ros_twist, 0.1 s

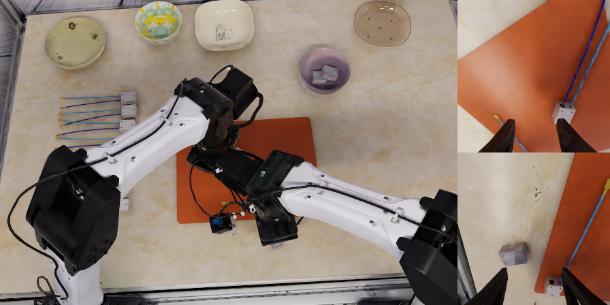R 180 -43 48, -3 -5 -100, 97 22 -4, 62. L 304 69 65, 2 -1 -100, 91 -41 2, 42. Camera 6 12 853, 37 4 -93, 1 -100 -4

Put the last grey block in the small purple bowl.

right_twist: {linear: {x: -0.032, y: -0.007, z: -0.003}, angular: {x: 0.05, y: 0.01, z: 0.22}}
right_gripper: {position: 0.063}
left_twist: {linear: {x: 0.016, y: -0.056, z: -0.025}, angular: {x: 0.03, y: 0.03, z: -0.15}}
left_gripper: {position: 0.043}
